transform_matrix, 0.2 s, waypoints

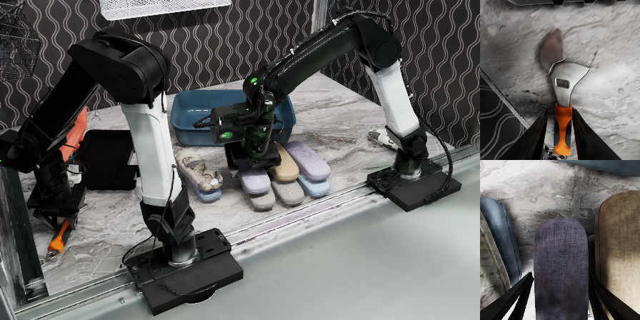R 155 60 57, 36 -9 -93, -25 -97 0, 74. L 218 481 15, 17 -1 -99, -48 -87 -7, 39. Camera -608 517 667, 73 -41 -55, -48 -87 1
right matrix: 0.897 -0.252 0.364 0.155 -0.235 -0.968 -0.093 0.060 0.376 -0.002 -0.927 0.057; gripper: 0.074
left matrix: 0.859 -0.485 0.166 0.218 -0.489 -0.872 -0.015 0.481 0.152 -0.069 -0.986 0.015; gripper: 0.039

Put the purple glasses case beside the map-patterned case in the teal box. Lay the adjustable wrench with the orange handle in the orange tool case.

right matrix: 0.899 -0.250 0.358 0.154 -0.231 -0.968 -0.095 0.059 0.371 0.003 -0.929 0.056
left matrix: 0.862 -0.486 0.146 0.214 -0.489 -0.872 -0.016 0.480 0.135 -0.058 -0.989 0.012; gripper: 0.038
